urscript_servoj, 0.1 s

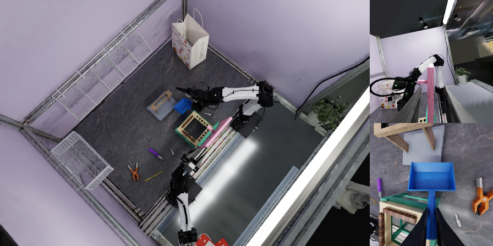R joints 36 79 56 -39 -2 37, 265 -104 124, 36 31 -88, 5 -95 -31, 14. L joints -38 15 10 46 48 -20, 42 105 349, -8 -90 42, -98 -1 -20, 38. Camera -11 290 1498, 18 -20 -96, -74 -67 0
servoj([0.6317, 1.3762, 0.9764, -0.6820, -0.0316, 0.6375]) # right
rq_move(215) # right
servoj([-0.6568, 0.2673, 0.1793, 0.7989, 0.8429, -0.3489]) # left
rq_move(147) # left

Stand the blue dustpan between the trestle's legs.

servoj([0.7283, 1.5386, 1.1779, -0.6429, 0.0096, 0.9153]) # right
rq_move(255) # right
rq_move(146) # left
